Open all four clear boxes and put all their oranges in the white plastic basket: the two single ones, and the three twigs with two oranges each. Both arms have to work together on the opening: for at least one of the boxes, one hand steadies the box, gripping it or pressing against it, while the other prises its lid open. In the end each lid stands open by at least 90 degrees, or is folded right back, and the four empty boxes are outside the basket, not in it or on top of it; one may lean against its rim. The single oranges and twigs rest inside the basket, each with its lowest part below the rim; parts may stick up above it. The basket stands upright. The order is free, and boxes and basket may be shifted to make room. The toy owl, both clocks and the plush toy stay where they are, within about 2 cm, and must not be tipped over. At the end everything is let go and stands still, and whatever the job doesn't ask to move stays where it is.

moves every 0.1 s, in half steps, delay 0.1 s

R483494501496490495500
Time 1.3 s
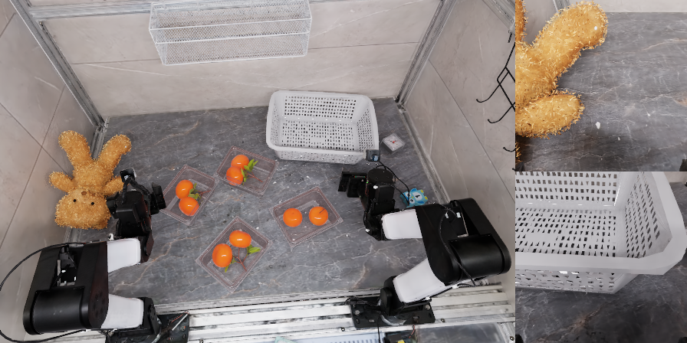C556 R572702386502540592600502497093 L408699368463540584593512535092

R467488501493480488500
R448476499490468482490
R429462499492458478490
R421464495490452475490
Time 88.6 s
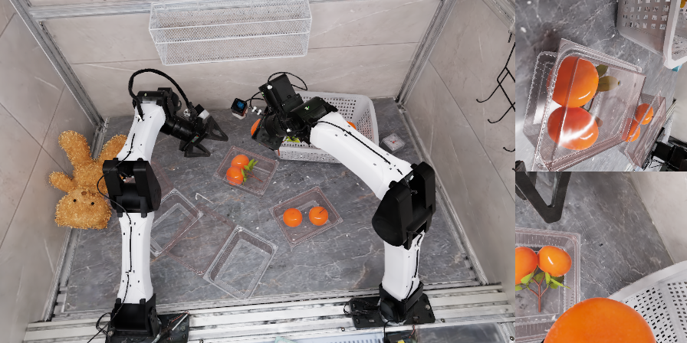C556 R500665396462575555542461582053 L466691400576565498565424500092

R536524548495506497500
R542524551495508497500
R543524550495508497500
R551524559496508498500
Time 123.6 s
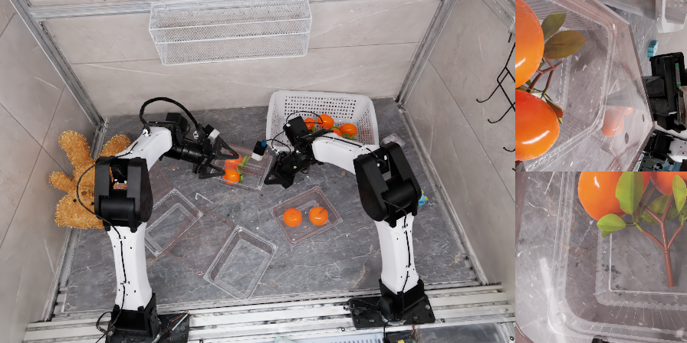C556 R502710379435576494526529592000 L476696387587549498549413497092

R510514484493500495500 L472512497559526522500
R508510491 L473516504548518520500
R503506497 L468524505546518525500
L467528504548520528500
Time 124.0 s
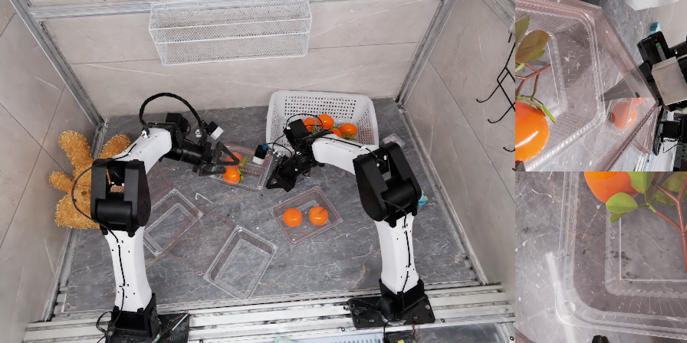C556 R504712376437577491526533591000 L477694384586551498548418470092

L464528501552524529500
L464524501555528530500
L464522506544520526500
L463522512531510522500
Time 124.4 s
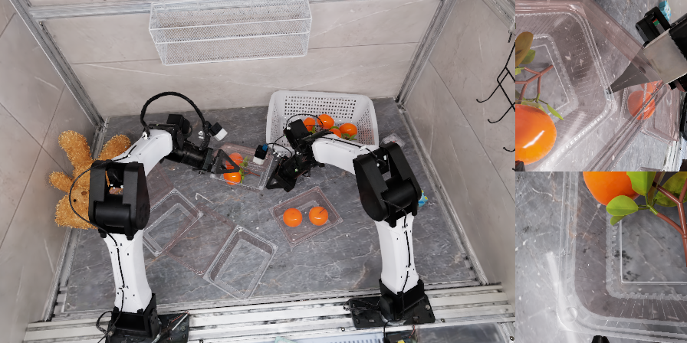C556 R504712376437577491526533591000 L477695382583556498547427450092

L463524512520504518500
L465522513514500517500
L466520515513498515500
L466520515511496517500
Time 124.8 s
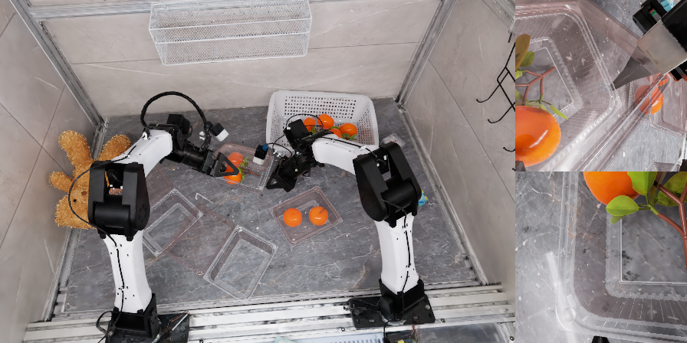C556 R504712376437577491526533591000 L477696382582557498546432443092

L470516514509496514500
L476510512506496511500
L482506510505498506500
L488504504
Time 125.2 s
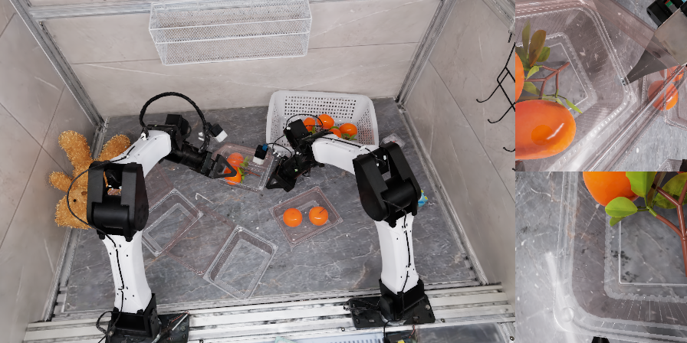C556 R504712376437577491526533591000 L474698383578562501550437441092

L496502501
hold
hold
hold
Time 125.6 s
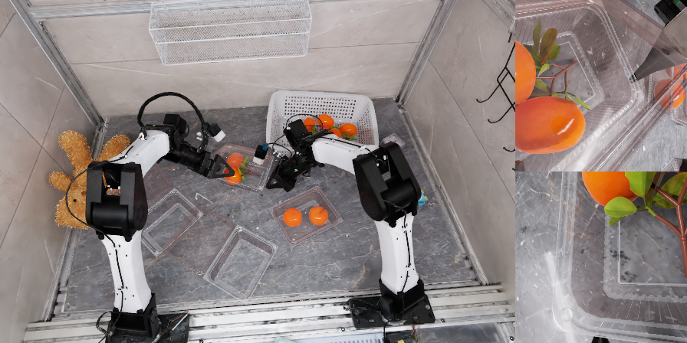C556 R504712376437577491527532591000 L473698383578563502551438440092

R513498497 L498500504494488499500
R526498491 L493500511489478499500
R526498491 L492484519481466495500
R518492493 L493466529477458491500
R510460512504496502500 L497444541472456484500
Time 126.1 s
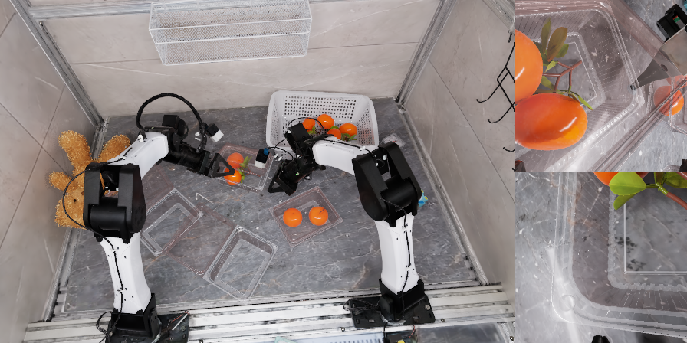C556 R505715374438578489527534590000 L472697384578563506556435448092

R506438521505492503500 L504428546466458481500
R508408529505488503500 L508422558464460475500
R512398527503486503500 L515416565463460471500
R510402510493494495514 L516432567455462467500
